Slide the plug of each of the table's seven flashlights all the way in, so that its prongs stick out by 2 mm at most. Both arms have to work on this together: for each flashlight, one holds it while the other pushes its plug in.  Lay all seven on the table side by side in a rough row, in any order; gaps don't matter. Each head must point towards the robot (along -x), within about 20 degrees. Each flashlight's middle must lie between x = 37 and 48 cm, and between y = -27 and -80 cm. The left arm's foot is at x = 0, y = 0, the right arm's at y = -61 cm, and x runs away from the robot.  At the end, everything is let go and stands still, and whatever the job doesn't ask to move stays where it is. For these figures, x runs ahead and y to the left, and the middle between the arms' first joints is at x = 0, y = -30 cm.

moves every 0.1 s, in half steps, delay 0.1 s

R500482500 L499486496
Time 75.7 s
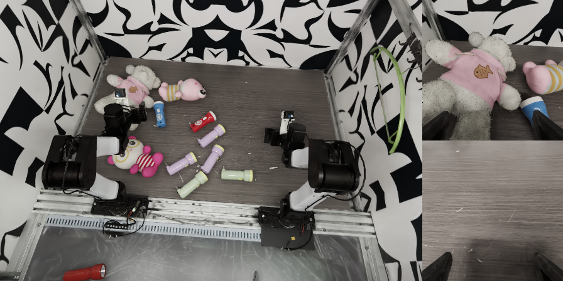C562 R578723382496557582600505501088 L426703398501534594600498499088

R503462500 L499472493
R502432499502498499500 L506438482502504499500
R500404503503494497500 L515404475504510499500
R472424469495466491472 L564412461507538496500
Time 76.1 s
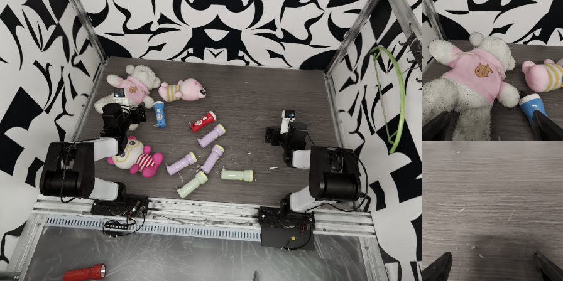C562 R579715381496557582600505501088 L426697395502534594600497499088

R443460427485438484472 L613438449509566495500
R410502383473408476485 L656486435505594493500
R388520359468386470500 L685514424505610493500
R376524345466374468500 L698516416506620492500
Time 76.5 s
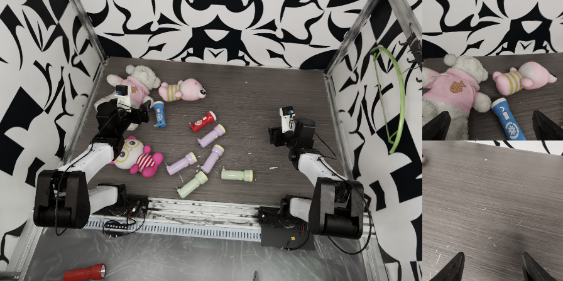C562 R570709370476563574594496534060 L444690388535529589594494465088

R373518338466368468500 L704500414515624490500
R370512335469364468500 L701484414523624487500
R374508329469364468500 L697472412529624484500
R398506343473380473500 L676456421532612482500
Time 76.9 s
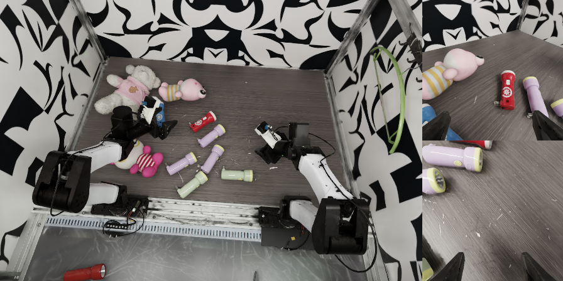C562 R551711349452578539553491584060 L474697375581527552557487419088

R419504360474398477500 L655446431535602479500
R452504400479432484500 L603448449532572482500
R473500432484456490500 L562458462524548485500
R494496464491478495500 L526466479518528490500
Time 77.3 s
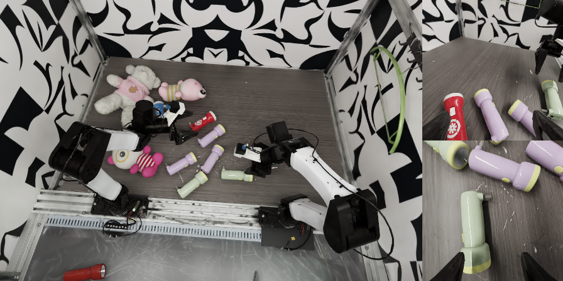C562 R540712334449585510515497599060 L493694368596518520522492403088

R499494480496488498500 L514472489514516491500
R498492488499492498500 L507478496511510494500
R498492491 L506482498509508495500
R496490493 L506486498507506496500
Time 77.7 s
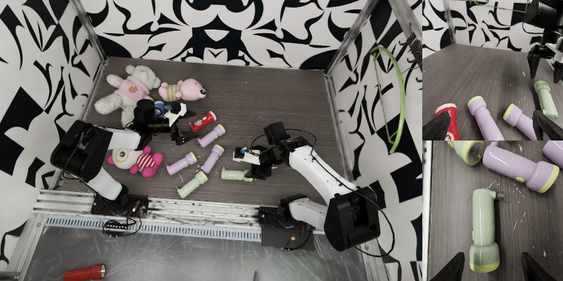C562 R540712331450586506509499600060 L494692366598515514515495401088

R496490493 L506486501507506496500
R498492494 L506486501506504498500
R499494496 L504490502
R499496496 L503494500
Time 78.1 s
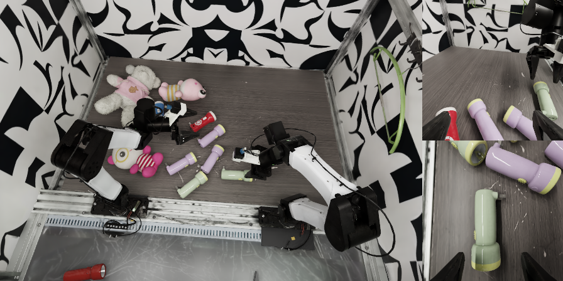C562 R540712331450587504507499600060 L495690367598513512513498401088

R499496498
R497496500
hold
hold
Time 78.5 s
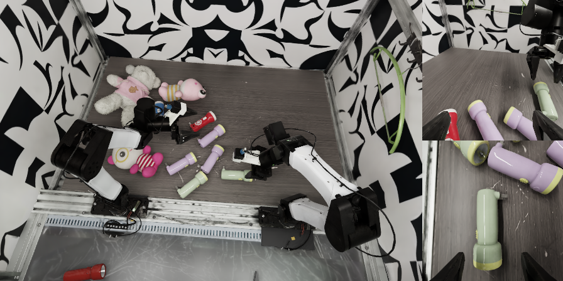C562 R540711330450587504507499600060 L495690366598513512512498401088

hold
hold
R478498495497498500500
R456496490494496499500
R451524494
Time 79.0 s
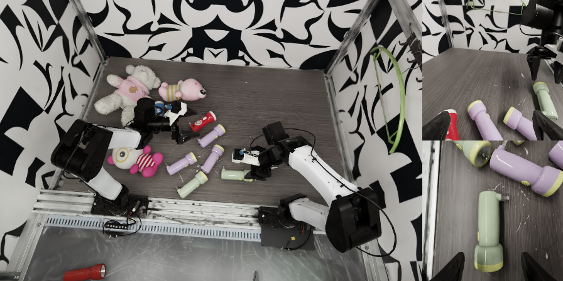C562 R537710328450587502502500600060 L495690366598513512512498401088

R458558503496504498500
R472580510497510497500
R476588509497510497500
R481568515502510499500
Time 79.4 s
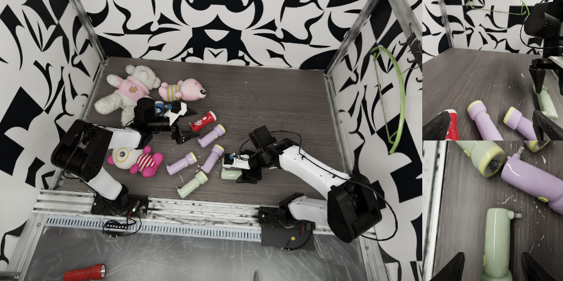C562 R531718327451587498501503600060 L495690366598513512512498401088

R484552518506508501500
R490534516506508501500
R495524509504506499500
R501520504
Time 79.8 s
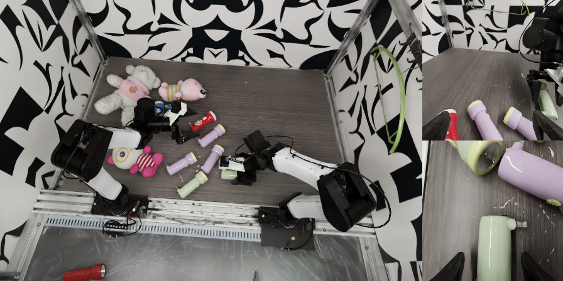C562 R528724329450587500502501600060 L495690366598513512512498401088

R506518501
R507520496497504497500
R509520495496504495500
R509520495496504495500
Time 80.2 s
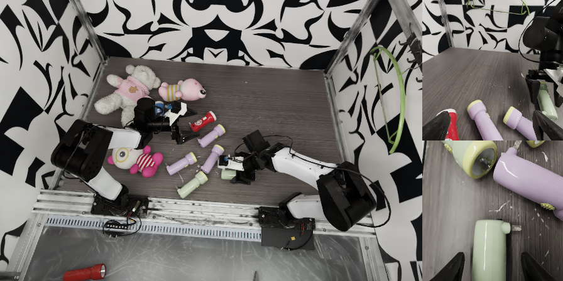C562 R527724330450586502503500600060 L495690366598513512512498401088

R509516495496504495500
R506510498
R503504500
hold
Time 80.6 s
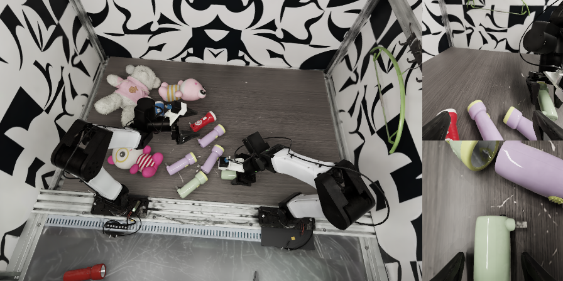C562 R529726329451587501504501600060 L495690366598513512513498401088

hold
hold
R500500500500500500460
R500500500500500500460
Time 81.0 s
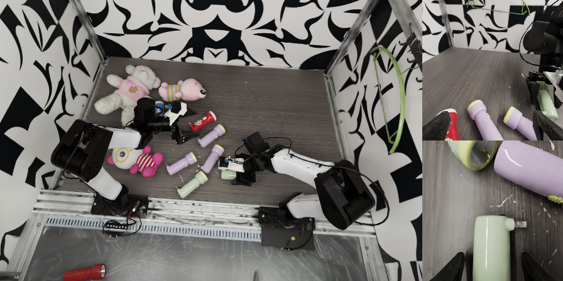C562 R529726329451587501504501600043 L495690366598513512513498401088

R500500500500500500475
R499500498498500501483
R500500500498500501483
R499500498498500501483
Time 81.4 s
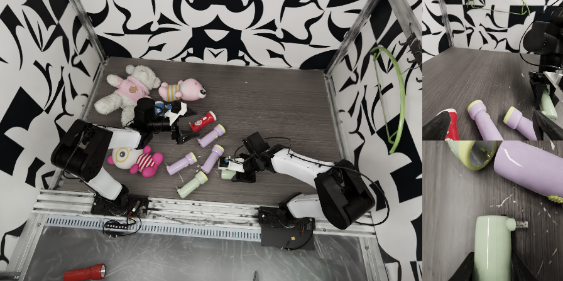C562 R529726329451587501504501600036 L495690366598513512513498401088

R499480498
R499462498
R498418501
R496374508 L502500499
R492372550503494516490 L515504503497500500500
R496396581499490524490 L529508507494498499500
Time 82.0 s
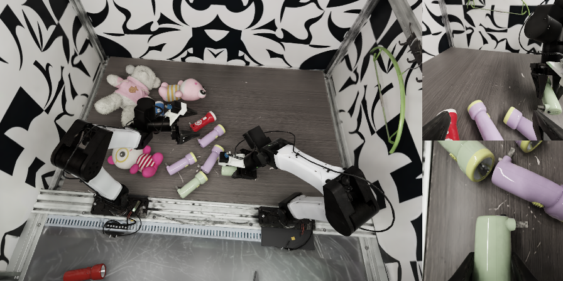C562 R527712333449586504505499600036 L496690366598513512512498401088

R498436615492482532490 L545516515490498498500
R489450633494472541490 L553526521486494499500
R479446639501468548490 L554530525483492498500
R473440635505468553490 L551522525486492499500
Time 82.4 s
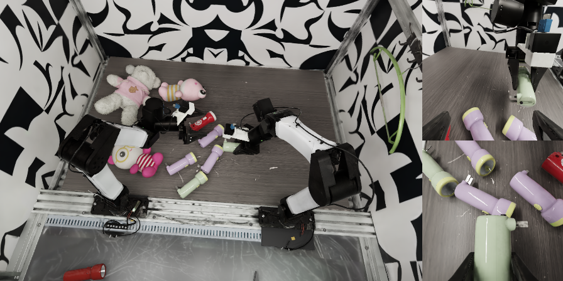C562 R529707356439579498503505600036 L504692367598514511512493401088

R474444588505472545490 L536514522490492498500
R478452546505478535490 L522512518493492498500
R484462503502484524490 L507512512494494499500
R488468492500488518490 L503512510494496499500
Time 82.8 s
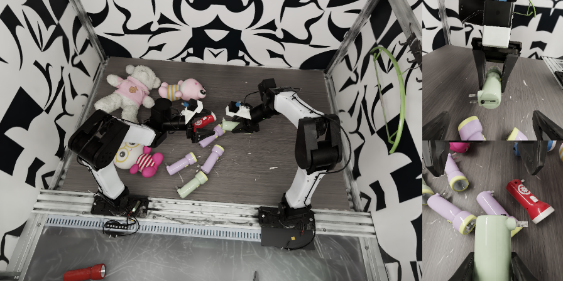C562 R527703370428570495494501600036 L509693369598513512514490401088

R489474493500492513490 L502512509
R492478496500494510490 L502514506
R493478498499496508490 L501514504
R493480498499496508490 L501514504
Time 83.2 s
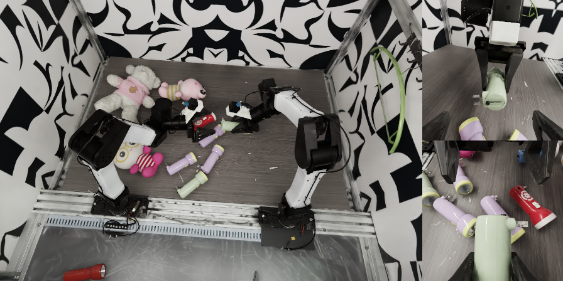C562 R526701369426567492491501600036 L509693370598513513515489402088

R494482499501496507490 L500512503
R496490498 L500506503
R499496498
hold
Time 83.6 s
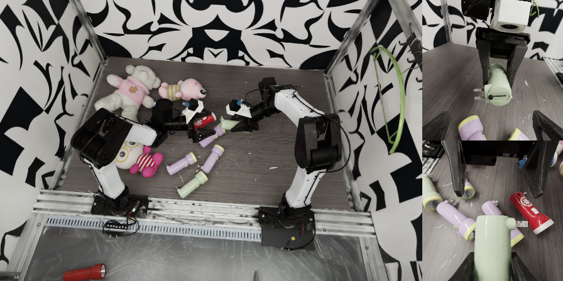C562 R525699369424565491489501599036 L509694370598514513515488402088

hold
hold
hold
L514504499497498500500
L529504497494498499500
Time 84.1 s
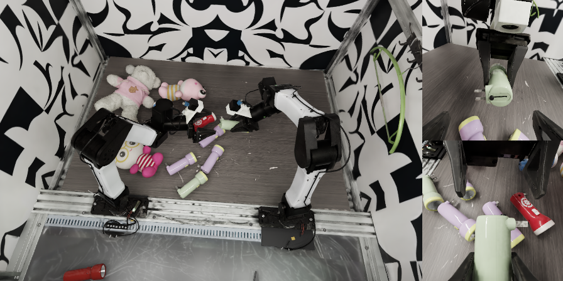C562 R525699369424565491489501599036 L509694370598513514515488402088

L550504498492498499500
L565502501492496499500
L552500507493496498500
L535500508496494498500
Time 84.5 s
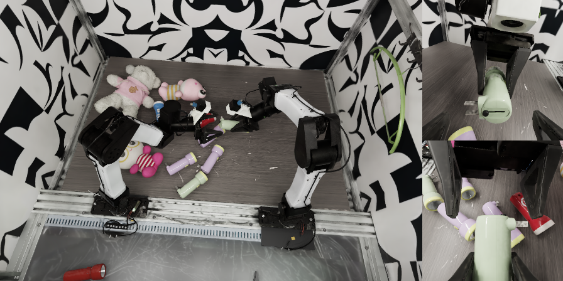C562 R525699369424565491489501599036 L518695369598514512515484402088

L513498503499494498484
L506496495500496500484
L503494495502498499460
L502494493500500500460
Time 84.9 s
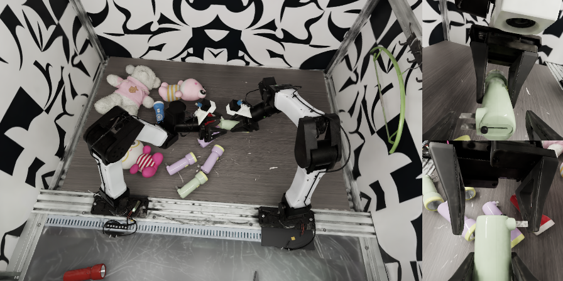C562 R525699369424565491489501599036 L520696370598514515517483403057

L499494493500500500460
L498496494500500500480
L497496497500500500481
L497496497500500500481
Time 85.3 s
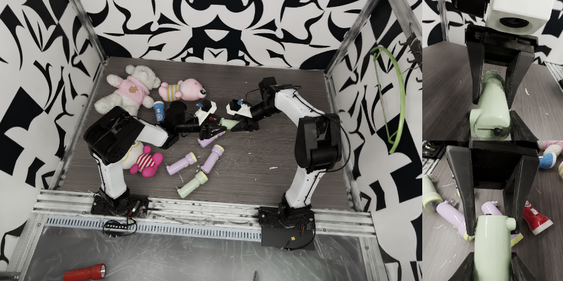C562 R525699369424564491489500599036 L520696369598514514516483403037

L497496497500500500481
L497496497
L497496497
L497496497
L497498497
L497498497
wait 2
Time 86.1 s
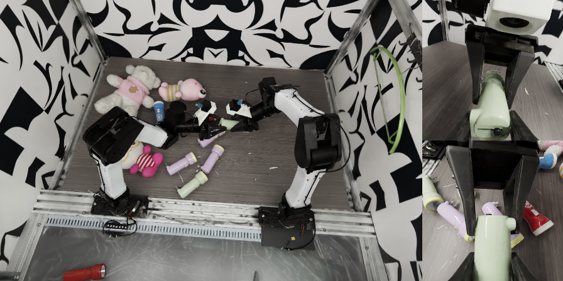C562 R525699369424564491489500599036 L520696369598514514517483403037

hold
hold
L500498500500500500540
L500498500500500500540
L476496496500500500540
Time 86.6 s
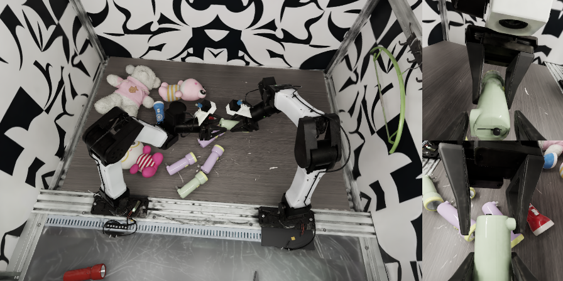C562 R525699369424565491489500599036 L520695369598514515517483403075

L451498494500500500512
R528502509496518498490 L417492496503496500506
R558506517493536495490 L393484505506494501500
R611512531490568490490 L370472521516484500500
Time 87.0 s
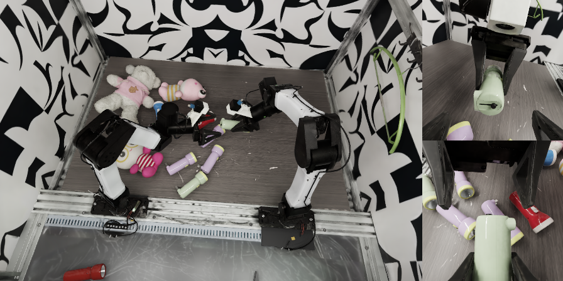C562 R529701370425566494495504600036 L509693369597514519521483404086

R648508542489590486490 L357468534521478504500
R667504553489604483490 L359474540522474505500
R671506562489610480490 L369480539521476506500
R671514562486612480490 L412496522513486507500
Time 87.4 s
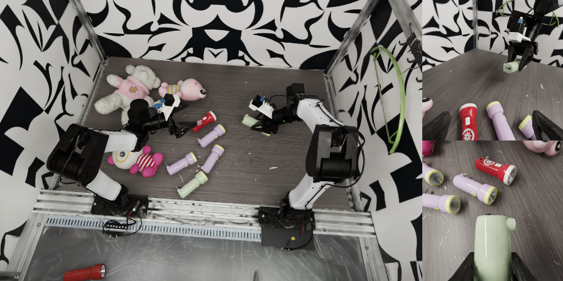C562 R555703376436573524544510589036 L484685376592509538539496408086

R676518561485614479490 L449508508507496505500
R681516561485614479490 L485514497
R684512561487616477490 L496516493498506504500
R683520560489614478490 L499512496
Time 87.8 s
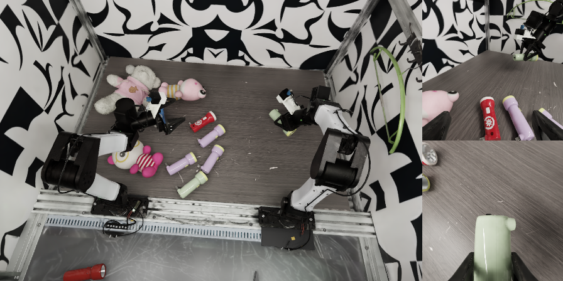C562 R582707383464583543586511549036 L478685378590509542542499409086

R682526566491612476490 L499512498
R648554558494590479490 L497510500
R615574546499570483490 L497510500
R568578533504542486490 L498508501
